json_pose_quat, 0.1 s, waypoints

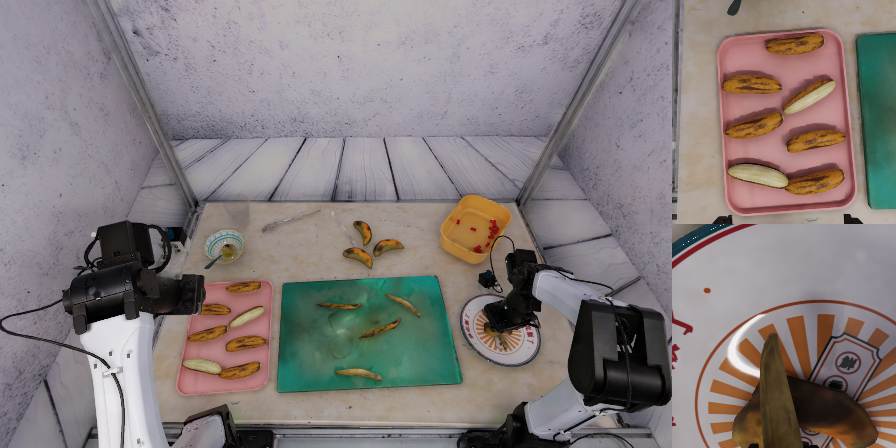R 265 -339 44, 6 2 -100, 28 -96 -1, 15. L 206 348 305, 50 0 -87, 1 -100 0, 45. Camera -133 63 888, 66 1 -75, 0 -100 -1
{"right": {"position": [0.265, -0.339, 0.044], "rotation": [0.008, -0.990, -0.139, -0.031], "gripper": 0.015}, "left": {"position": [0.206, 0.348, 0.305], "rotation": [0.000, 0.966, 0.003, 0.257], "gripper": 0.045}}

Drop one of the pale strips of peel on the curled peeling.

{"right": {"position": [0.268, -0.339, 0.040], "rotation": [0.004, -0.990, -0.134, -0.039], "gripper": 0.012}, "left": {"position": [0.206, 0.347, 0.304], "rotation": [-0.001, 0.967, 0.001, 0.256]}}
